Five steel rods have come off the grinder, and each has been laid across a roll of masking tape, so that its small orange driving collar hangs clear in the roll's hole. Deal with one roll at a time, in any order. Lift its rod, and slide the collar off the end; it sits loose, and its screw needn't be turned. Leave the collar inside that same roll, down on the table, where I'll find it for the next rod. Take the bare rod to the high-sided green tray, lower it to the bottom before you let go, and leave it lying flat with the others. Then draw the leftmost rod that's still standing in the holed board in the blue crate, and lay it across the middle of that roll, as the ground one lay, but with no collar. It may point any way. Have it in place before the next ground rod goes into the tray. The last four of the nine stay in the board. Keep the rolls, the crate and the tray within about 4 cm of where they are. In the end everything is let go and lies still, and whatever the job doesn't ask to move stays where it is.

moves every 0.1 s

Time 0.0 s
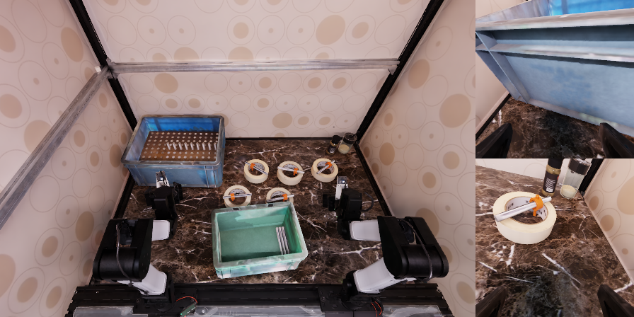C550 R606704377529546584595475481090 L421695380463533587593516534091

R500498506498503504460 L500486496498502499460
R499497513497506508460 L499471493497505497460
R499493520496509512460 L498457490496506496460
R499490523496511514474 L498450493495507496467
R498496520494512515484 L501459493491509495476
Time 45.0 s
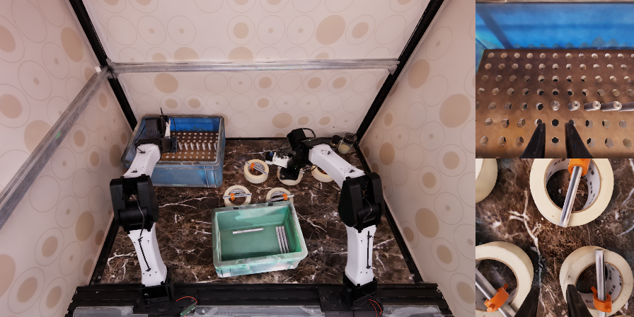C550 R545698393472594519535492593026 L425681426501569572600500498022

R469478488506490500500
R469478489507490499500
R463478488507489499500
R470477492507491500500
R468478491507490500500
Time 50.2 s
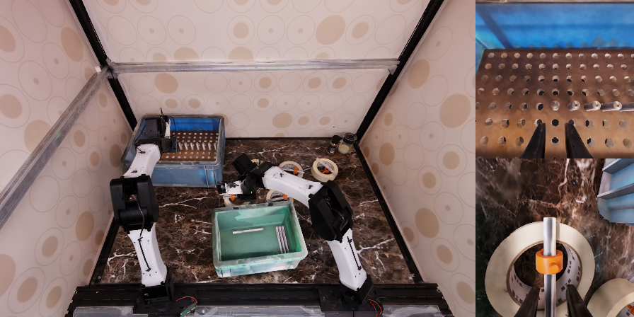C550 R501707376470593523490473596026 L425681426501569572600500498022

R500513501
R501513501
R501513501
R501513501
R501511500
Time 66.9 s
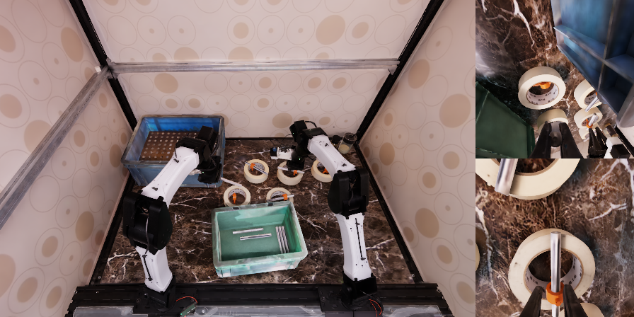C550 R558701408487597521527483595019 L481681378527594522518473595011

R501495500 L515516488492492490490
R500502499 L512514490493493491490
R500505499 L509516489492494493490
R500505499 L508519487491495494490
R500505499 L507519487491496494490
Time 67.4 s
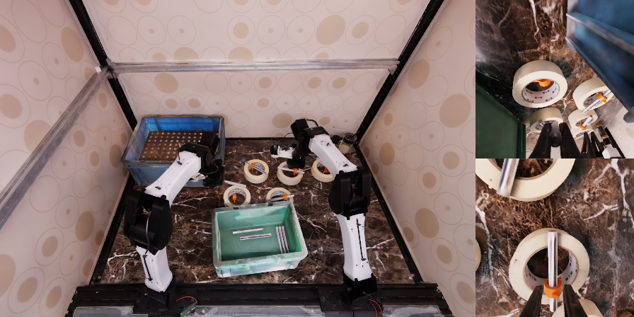C550 R558699409487597522527482595019 L484685378532592521507475597011

R500505499 L506518487491496495490
R500505499 L505518487491497496490
R500505499 L505517487491497496490
R500505499 L504517486491498496490
R501505499 L504517486491498496490
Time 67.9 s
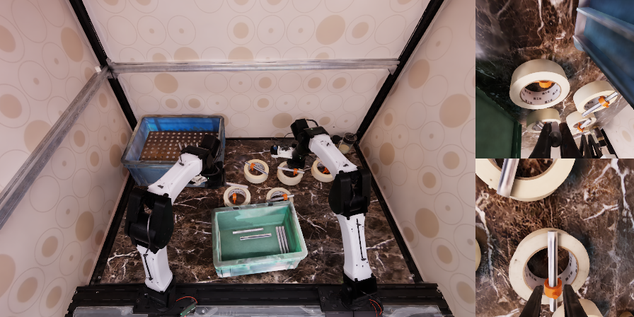C550 R558699409487597522527482595019 L486689378535592520501479598011

R500504499 L503515486492499497490
R500504499 L502512486493499498490
R500504499 L501510486493500498490
R501504499 L501508486493500498490
R501504499 L501508486493501499490
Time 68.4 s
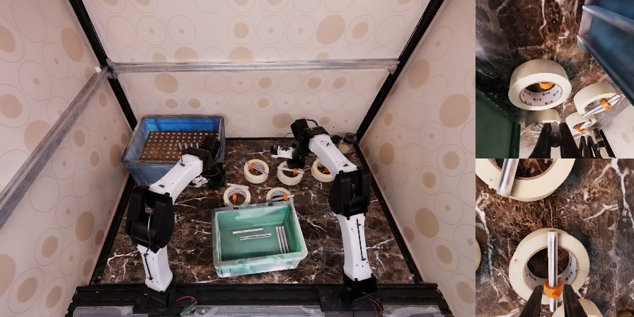C550 R558699409487597522527482595019 L487690378536591519500480598011

R501504499 L501508486494501499490
R501504499 L500508487494501499490
R501504499 L499506489495501500490
R501504499 L500501493
R500504499 L500500497
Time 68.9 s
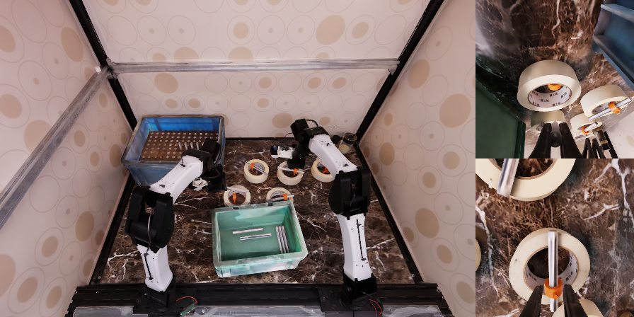C550 R559699408487597522527482595019 L487692375537592515500484599011

R500503499
R500503500
R500502500
hold
hold
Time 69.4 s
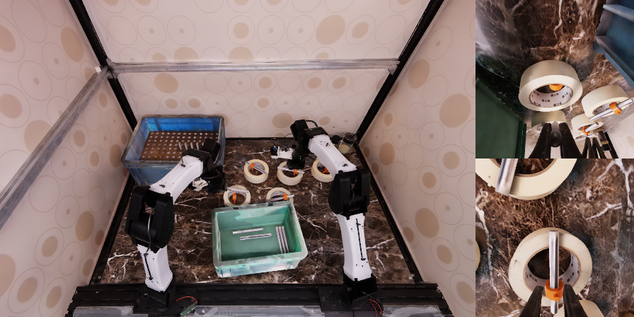C550 R559700408488597521527483595019 L487693375537592514500485599011

hold
hold
L503508499501500500507
L505518498
L504524498
L502522501
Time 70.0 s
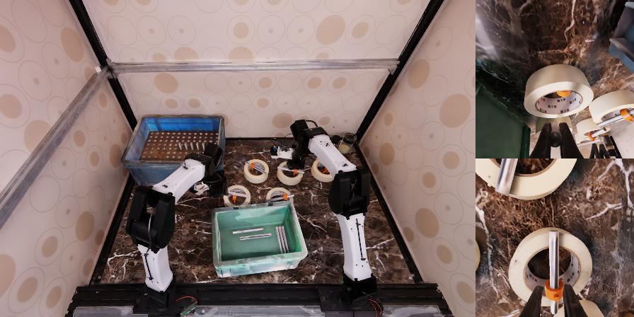C550 R559700408488597521527483595019 L488698373537592512502487599011

L499518507
L497517509
L496518508
L496520506
L495521504
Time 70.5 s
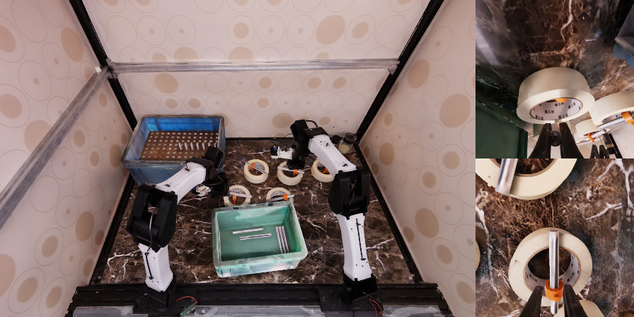C550 R559700408488597521527483595019 L489701374540591514502484599011

L494521504
L493518503499498503500
L492519502499498504500
L491520501499498504500
L490521500498498505500
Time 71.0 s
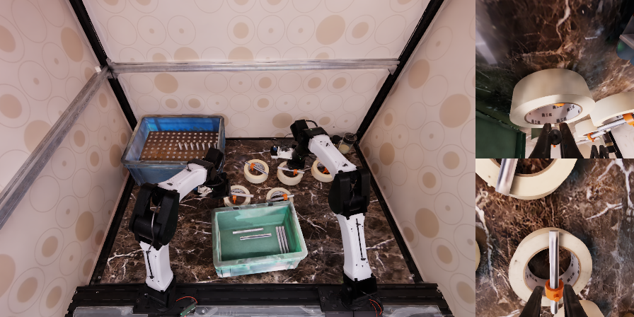C550 R559700408488597521527483595019 L491703375542589515502483599011

L490519500498498505500
L489517500498498505500
L489515499498498506500
L489515499498497506500
L488515499498497506500
L488514499498497506500
L489514498498498505500
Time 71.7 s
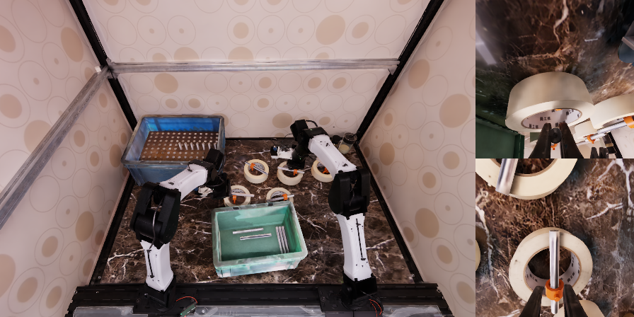C550 R559700408488597521527483595019 L491705376542589515502483599011

L489512498498498505500
L490510498498498505500
L492506497498499504500
L493503497499499503500
L494501497
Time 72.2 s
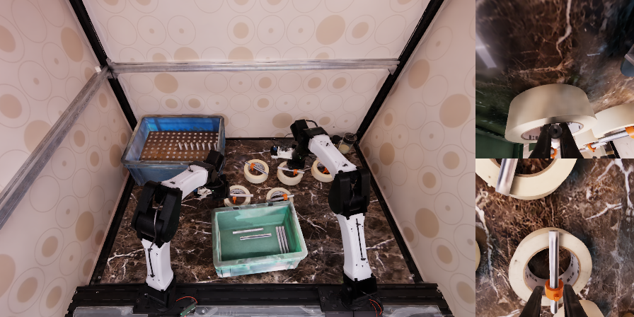C550 R559700408488597521527483595019 L490708376539591515501483599011

L496500497
L497500497
L496500497
L497500497
L497500497
L497500497
L497500498
L498500498
L499500498
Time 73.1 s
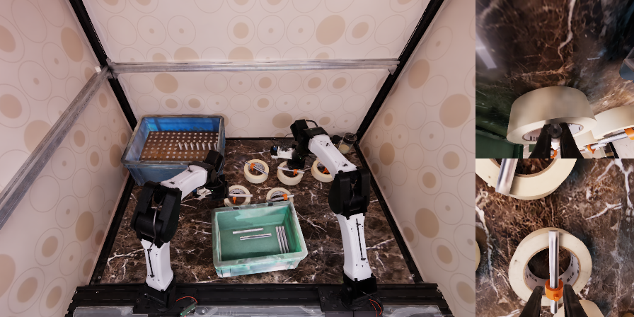C550 R559700408488597521527483595019 L489708376538591515500484599011

hold
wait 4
R500511503500499500506 L501500499499500500521
R499521505500499500506 L501500499499500500521
R498532507 L502494498499501499513
R498541507 L506489495498502498500
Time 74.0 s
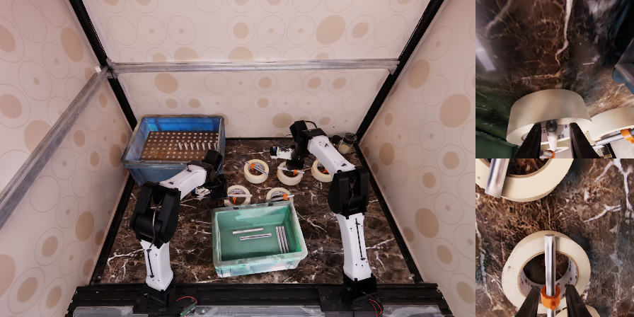C550 R558704410487597522527482595025 L487708376536592516499483599031

R499535504 L506478495
R499523502 L507466496499502497500
R499511501 L509451501508507499500
R499505500 L512436510518512500500
R500506499 L509428514523518501500
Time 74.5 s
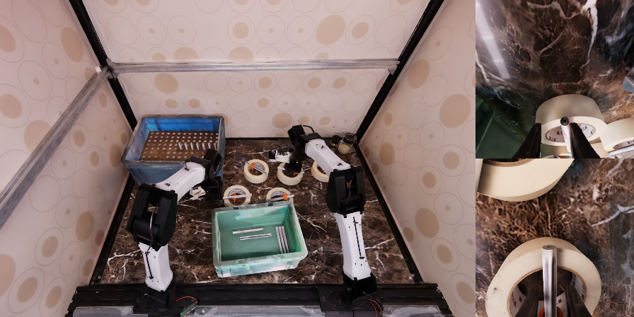C550 R558710411487597522527482595025 L481703369525597508504490599031

R500506498 L507426517525521502500
R500505498 L503430520525523503500
R500502499 L499435521524523504500
L495437523523524505500
L493436527524525505500
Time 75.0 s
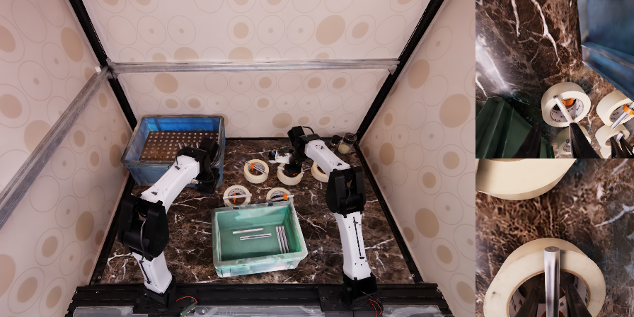C550 R558711411487597521526483595025 L475687370514597518528479594031

L490437531524525505500
L488438534524525506500
L488440538524526506500
L488443541525526506500
L488449545524526507500
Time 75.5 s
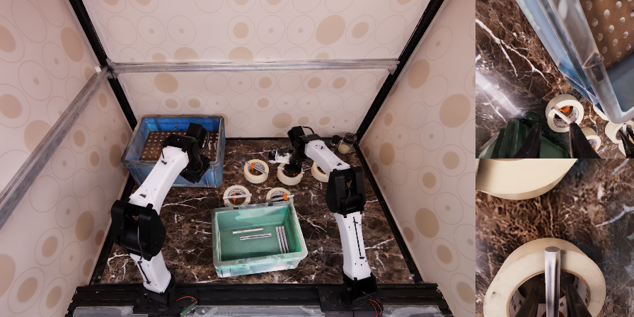C550 R558711411488597521526483595025 L464673377505596529554474580031

L488455549524526508500
L489461555523527508500
L489468559523527509500
L499473552521521504500
L500474554522521504500
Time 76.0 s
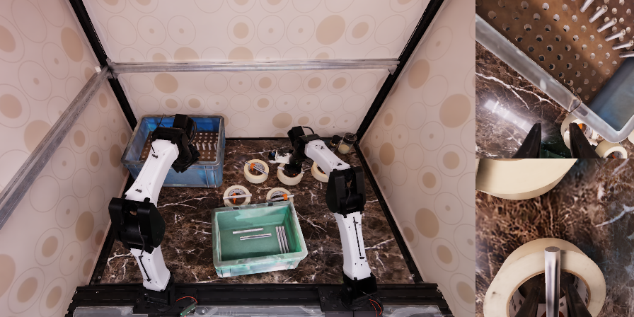C550 R558711411488597521526483595025 L452669386497593536577479560031

L499472560524523504500
L501471558524520502500
L498474562525520503500
L498476564526521505500
L501475561525520503500
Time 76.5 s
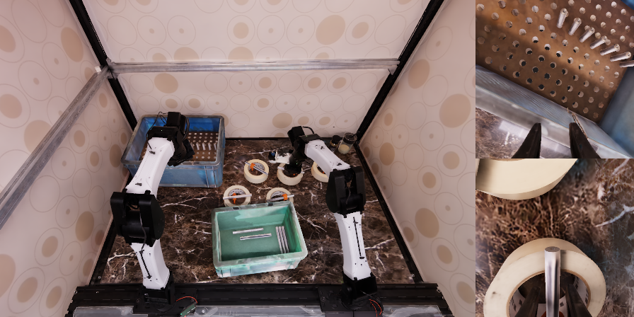C550 R558711411487597521526483595025 L444672397495590543589485543031

L499479563526520504500
L497481565526522505500
L500480562525520504500
L499486562525521504500
L500488560525522504500
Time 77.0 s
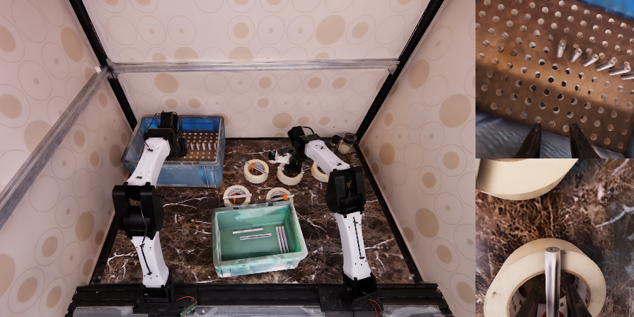C550 R558711411487597521526483595025 L436677408492586550596493526031

L501488558525522504500
L503485555525520503500
L506482551525518502500
L509479547524516500500
L511477545523515499500
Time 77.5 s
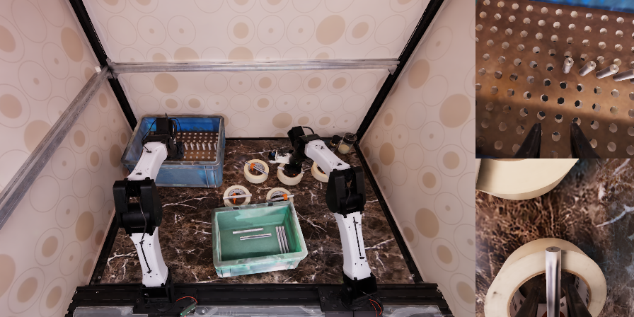C550 R558711411487597521526483595025 L431684414492583555599501513031

L511476543522513498500
L512476540521512498500
L512476538521512497500
L512475538521512497500
L512475538521511497500
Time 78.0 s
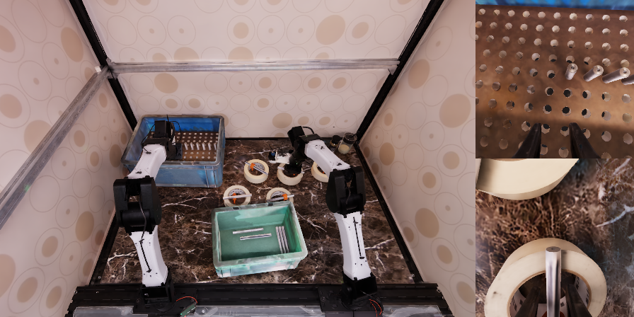C550 R558711411487597521526483595025 L429687417493581558600504507031

L513473537520510497500
L515471535520510496500
L516469534519509495500
L516468533519508495500
L515468532518508495500
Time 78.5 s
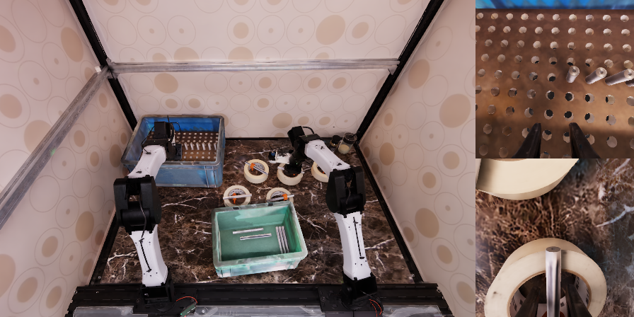C550 R558711411487597521526483595025 L428688418494580560600505504031

L515468532518508495500
L514469531518507495500
L511469528517505496500
L509472524515504497500
L506477519512503499500
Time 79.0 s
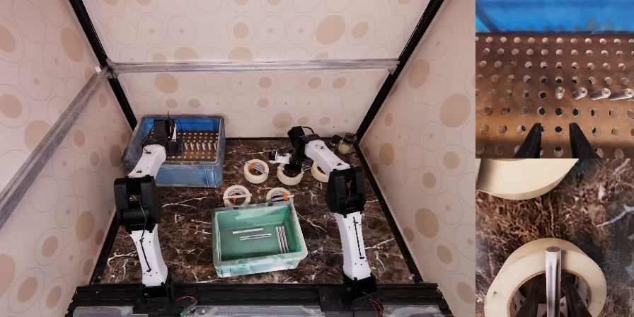C550 R558711411487597521526483595025 L431684423501573568600500499031

L504484513508501500500
L502491508505500500500
L500496503
hold
hold
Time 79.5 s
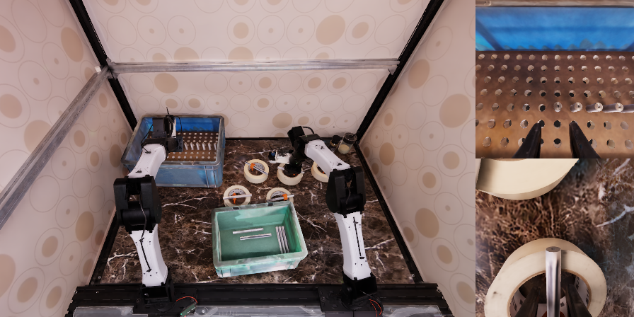C550 R558711411487597521526483595025 L431680426501569573600500498031

L500502498
L500502498
L499502498
L499502498
L499502498
L500502498
L499502498
L499502498
R500500500500500500475 L500502498
R500500500500500500475 L500502498
R500500500500500500489 L500502498
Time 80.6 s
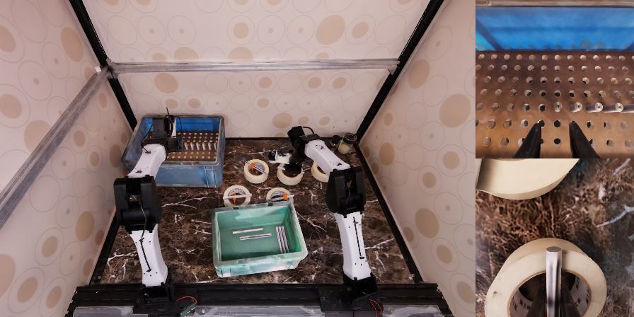C550 R558711411487597521526483595011 L431680426501569573600500498031

R500500500500500500489 L500502498
R500500500500500500489
R499492499
R498483498500500502490
R492477501501500506490
R486472506504500510490
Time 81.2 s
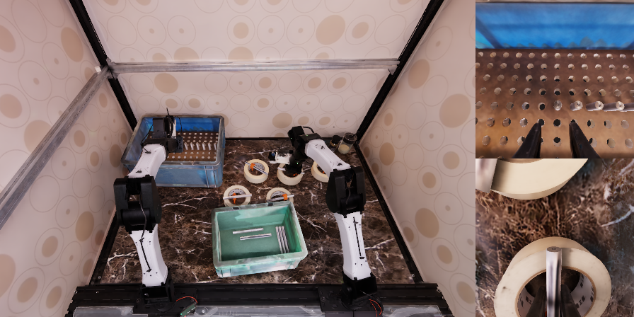C550 R558710409487597518526486596011 L431681426501569572600500499031

R478472513508500516490
R473474515510500520490
R473476516511500524490
R475475515512500526490
R474475514512500528490
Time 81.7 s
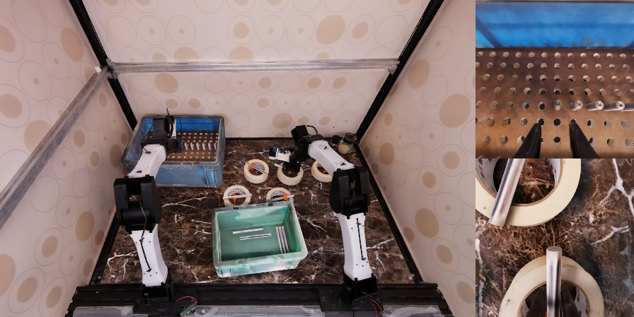C550 R553707411467592523530487594011 L431681426501570572600500499031

R471477514512499529490
R468479514511498527490
R468478512510498524490
R475470512509500517490
R482469509507500511490
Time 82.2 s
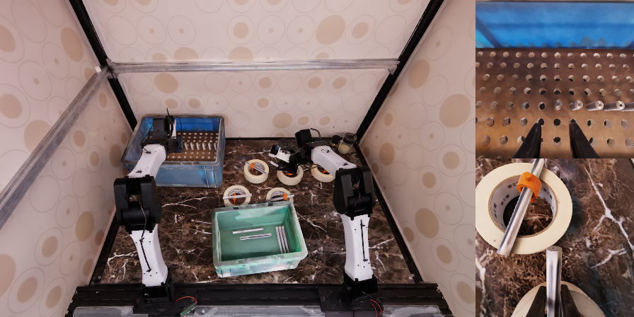C550 R546708413448581527534490594011 L431681426501570572600500499031

R485461508506500505490
R485452509506499501490
R480440493505496497490
R477437475504493494490
R479450458500492492490
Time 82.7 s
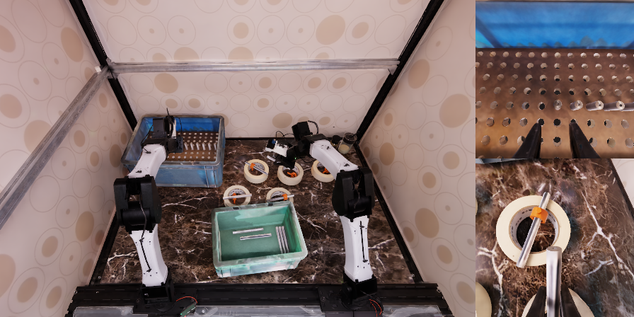C550 R540696410448581526530489595011 L431681426501570572600500499031

R482455454500492492490
R487460458501494493490
R491468458501495493490
R491473457500495493490
R490474458500495494490
